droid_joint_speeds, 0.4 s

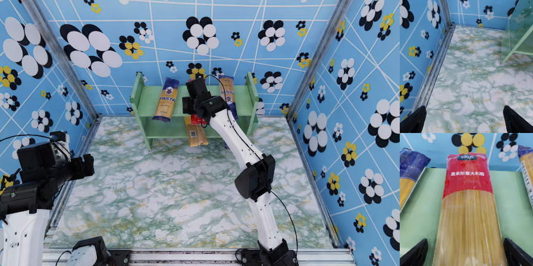R joints 31 128 141 -52 20 17, 533 -50 300, 80 7 -60, 8 -100 -1, 92. L joints 13 49 67 -57 1 1, 243 355 304, 75 16 -65, 20 -98 0, 92. Camera -115 -54 886, 64 0 -77, 0 -100 0

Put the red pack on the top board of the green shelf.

[0.03, -0.10, -0.05, -0.07, 0.02, 0.03, 0.00, 0.01, 0.02, 0.01, 0.00, 0.01, 0.01, 0.00]
